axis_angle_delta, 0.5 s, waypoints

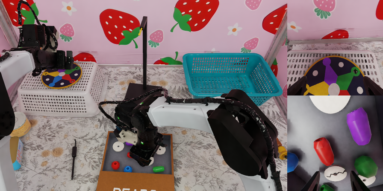R 250 -5 28, 0 1 -100, 87 -49 0, 54. L 584 331 171, 77 -3 -64, -5 -100 0, 94. Camera -119 0 714, 69 1 -73, 1 -100 0

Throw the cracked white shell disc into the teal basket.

right position: -0.2 -0.5 -0.8; rotation: -0.76 0.57 -0.32 0.6; gripper: 5.3
left position: 0.0 0.0 0.0; rotation: 0.21 -0.97 0.11 0.1; gripper: 9.5
